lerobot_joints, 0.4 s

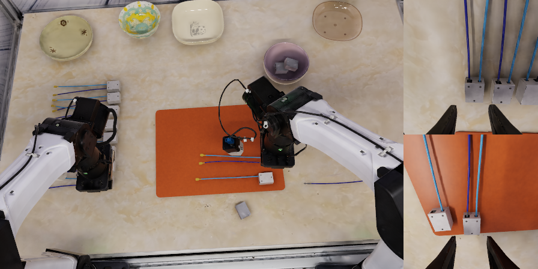R joints 34 106 73 -59 0 -55, 272 -120 50, 0 -1 -100, 100 -2 0, 40. L joints -9 85 48 -56 0 -103, 218 269 46, -3 0 -100, 100 4 -3, 37. Camera 6 12 853, 37 4 -93, 1 -100 -4
{"right_j1.pos": 34.4, "right_j2.pos": 105.9, "right_j3.pos": 72.8, "right_j4.pos": -58.9, "right_j5.pos": 0.1, "right_j6.pos": -54.8, "right_grip.pos": 42, "left_j1.pos": -9.1, "left_j2.pos": 85.1, "left_j3.pos": 48.2, "left_j4.pos": -56.5, "left_j5.pos": -0.1, "left_j6.pos": -102.6, "left_grip.pos": 39}

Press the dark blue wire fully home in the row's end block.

{"right_j1.pos": 34.4, "right_j2.pos": 105.9, "right_j3.pos": 72.8, "right_j4.pos": -58.9, "right_j5.pos": 0.1, "right_j6.pos": -54.8, "right_grip.pos": 43, "left_j1.pos": -8.5, "left_j2.pos": 83.6, "left_j3.pos": 46.7, "left_j4.pos": -55.0, "left_j5.pos": 0.0, "left_j6.pos": -101.7, "left_grip.pos": 38}
